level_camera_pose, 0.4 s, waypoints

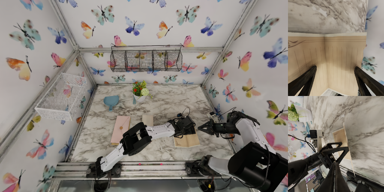R 365 651 262, -64 72 28, 66 70 -29, 0. L 312 745 281, 61 76 21, 79 -61 -6, 88. Camera 796, 0 77 63, 100 0 0
R591663315436572528566570471000 L578686320561576521579439494088

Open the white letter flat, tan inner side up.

R592662315437572528566569471000 L576695318533592521595468494088
